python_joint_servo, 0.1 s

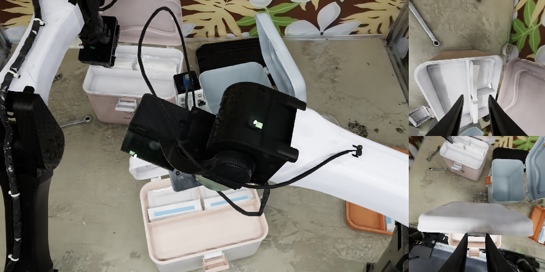R joints 72 100 114 -86 28 53, 182 15 294, 52 11 -85, 24 -97 2, 30. L joints -11 131 134 -71 -1 -94, 515 210 174, 35 -4 -93, 93 -12 36, 42. Camera -98 16 789, 54 -2 -84, -3 -100 0
right.servo_j([1.255, 1.743, 1.994, -1.503, 0.484, 0.918])
right.gripper.move(0.030)
left.servo_j([-0.189, 2.285, 2.336, -1.234, -0.011, -1.641])
left.gripper.move(0.042)

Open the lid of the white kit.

right.servo_j([1.230, 1.790, 2.042, -1.486, 0.482, 0.898])
right.gripper.move(0.026)
